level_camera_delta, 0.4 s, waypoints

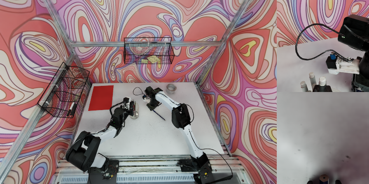R 115 891 516, -4 100 3, 72 1 69, 25. L -49 719 468, 45 14 88, 89 -10 -44, 6. Camera 904, -1 78 62, 100 1 0

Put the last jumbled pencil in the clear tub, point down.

R500500500500500499501 L502511497499500500494
